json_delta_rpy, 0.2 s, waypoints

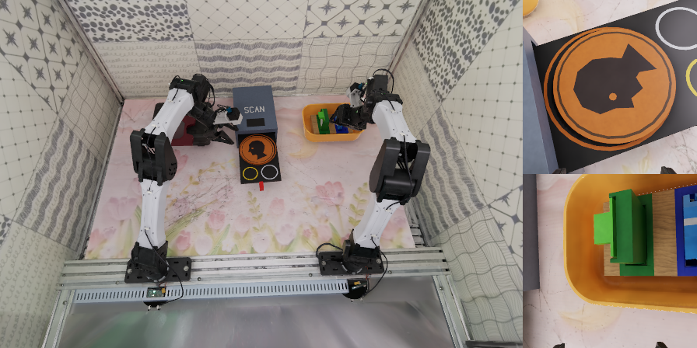R 458 -313 161, 46 36 -81, 0 -91 -40, 48. L 422 67 147, -16 -69 -70, -96 28 -5, 57. Camera -187 -10 941, 49 -2 -87, -4 -100 0

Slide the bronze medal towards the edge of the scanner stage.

{"right": {"position": {"x": -23.6, "y": 33.8, "z": 1.2}, "rotation": {"roll": 14.5, "pitch": -0.6, "yaw": 1.0}, "grip": 0.65}, "left": {"position": {"x": -0.1, "y": 0.2, "z": -0.1}, "grip": 0.62}}
